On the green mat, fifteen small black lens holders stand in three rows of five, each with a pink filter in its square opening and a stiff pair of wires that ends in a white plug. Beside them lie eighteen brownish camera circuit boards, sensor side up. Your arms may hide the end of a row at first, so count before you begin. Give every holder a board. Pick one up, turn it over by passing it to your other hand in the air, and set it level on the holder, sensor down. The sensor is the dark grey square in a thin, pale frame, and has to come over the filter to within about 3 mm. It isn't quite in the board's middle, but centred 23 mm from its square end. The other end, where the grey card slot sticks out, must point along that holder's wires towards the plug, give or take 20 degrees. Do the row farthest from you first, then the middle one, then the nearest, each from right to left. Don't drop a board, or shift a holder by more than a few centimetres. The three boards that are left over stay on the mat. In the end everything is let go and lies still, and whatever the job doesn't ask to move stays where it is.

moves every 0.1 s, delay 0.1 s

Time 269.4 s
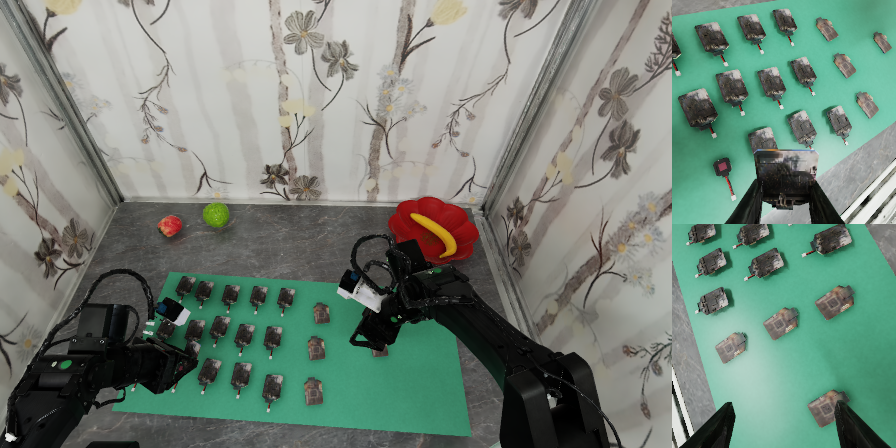C548 R517687348452587508540514591070 L430688330545581539585475453033

R526537508503482476500 L473528496483489516490
R524538508502481477500 L474529496482489516490
R522537505501482478500 L476528496483490515490
R517528502499486483500 L482520496488493512490
R514524502499486484500 L485516496490494511490
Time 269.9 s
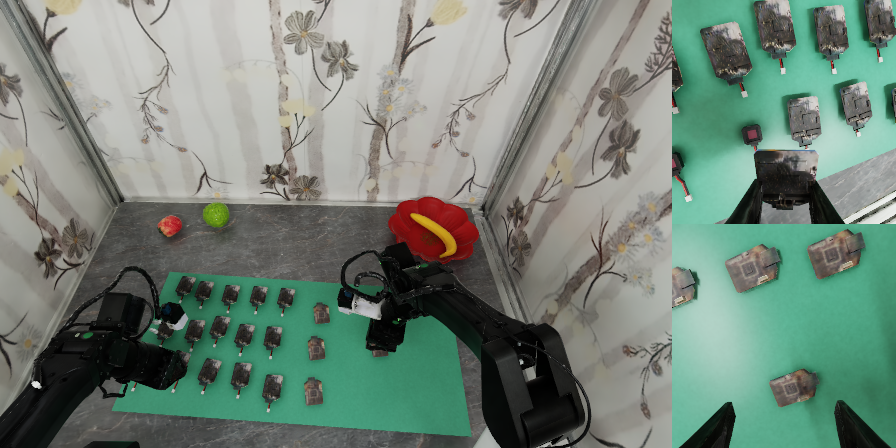C548 R525699352474596506523500597070 L421700330525594522594483469033

R510522502498486486500 L488513498491494511490
R509523500497486486500 L489515498489494510490
R508520498496490489500 L491510499492496508490
R507517496496490489500 L492508499493496508490
R505515497496490489500 L494507498493496508490
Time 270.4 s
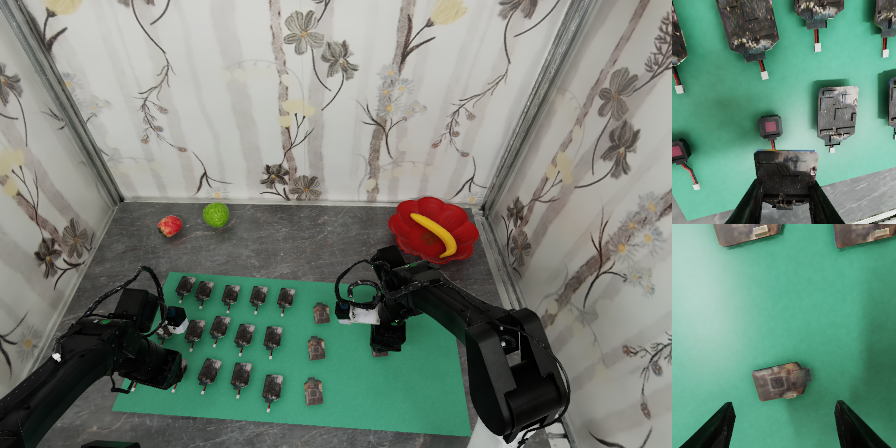C548 R528704353486599505508497600070 L418705330514598513596490476033

R504516496495489489500 L495508497491496509490
R505517495495489489500 L494508496490495509490
R507518494494489488500 L493508495490495509490
R506517493494489488500 L493508493489495509490
R505514493494492490500 L494506491491496507490
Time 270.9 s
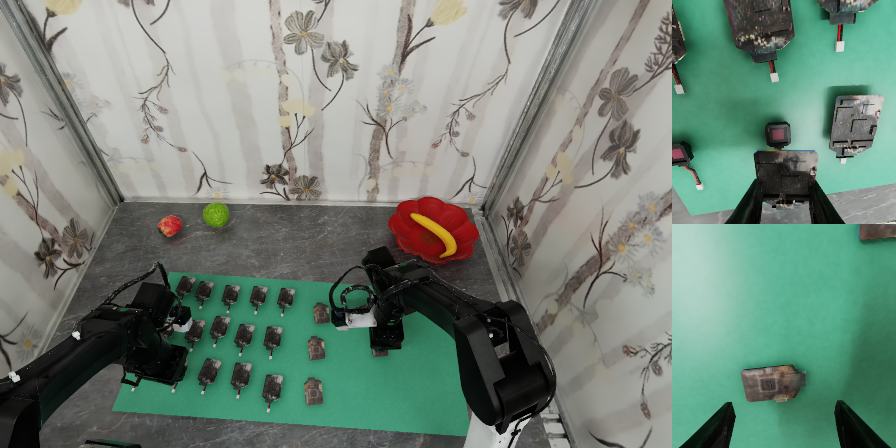C548 R528708355495600505495495600070 L418708331505600505598496480033

R506512490494495492500 L495503491493498505490
R506509490494498494500 L495501489495499504490
R506509490493499495500 L496500489495499503490
R505509490493499496500 L496500489495499503490
R504509489493499496500 L496500489495500503490
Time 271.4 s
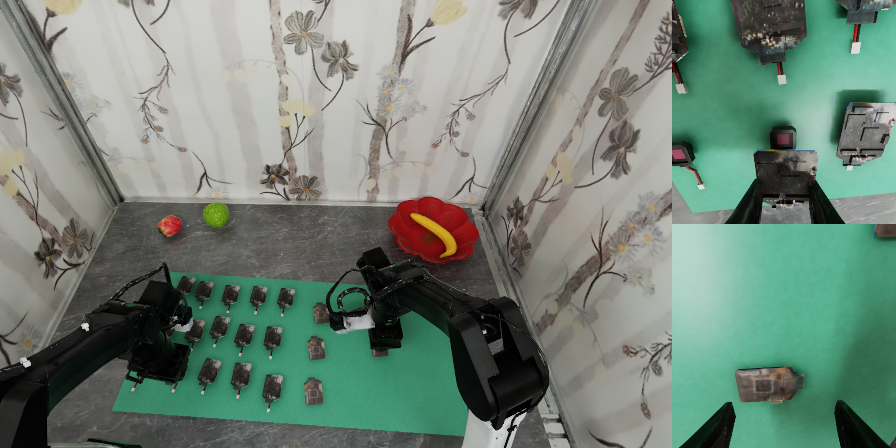C548 R528709355498600505491495599070 L417709331502600503598498482033

R504508490494500496500 L497500491496500502490
R503504492496500497500 L498500493497500501490
R502501496 L499500496
L499500498
hold
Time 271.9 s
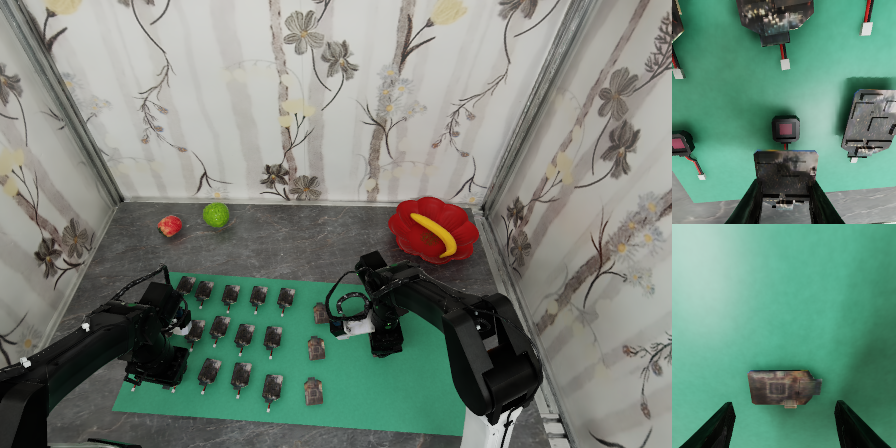C548 R529710353502600500490500600070 L417709329500600499598500482033

hold
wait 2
R499506500 L502501507499500501490
R499510501500502500500 L503502512
R499510501 L502502512
R499511501 L502504511499499502490
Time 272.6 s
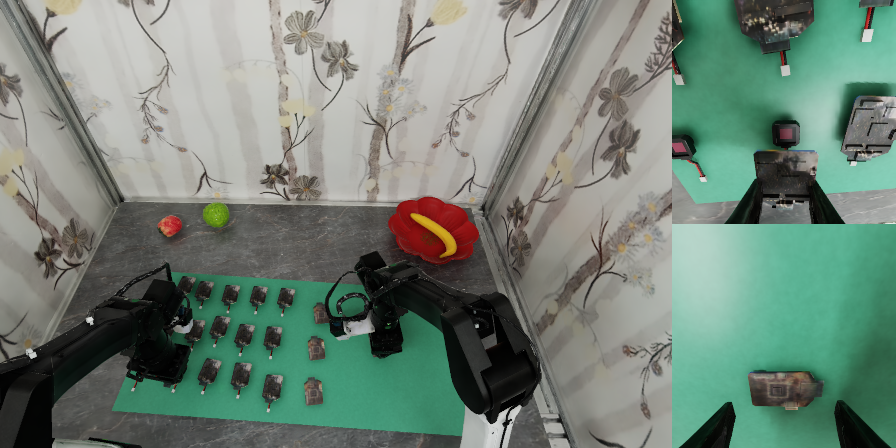C548 R530712353502600499491501600070 L417709331500600497598500482033

R499510500 L502505510
R500510500 L502505510
R500511498 L502506507
R501511498 L501507505
R501510498 L501507504
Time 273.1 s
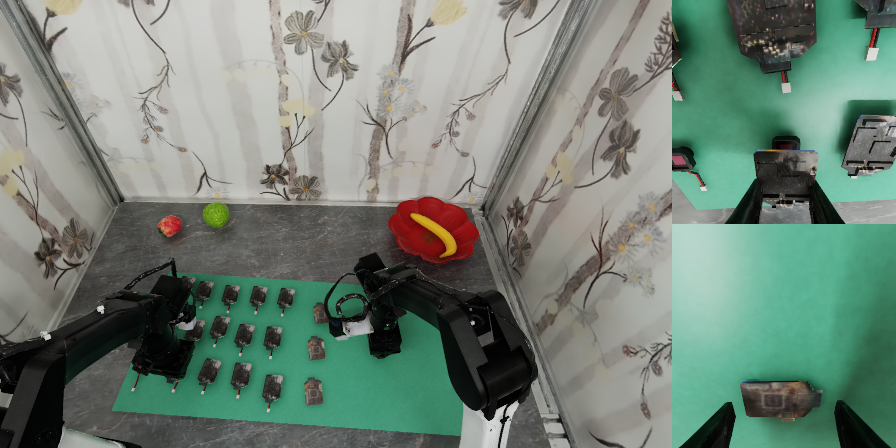C548 R529714353502600500491501600070 L417711333498600496598501482033

R501509498 L501508503
R500509498 L500509501
R501508497 L500510499
R501507497 L500510498
R501506497 L500509496
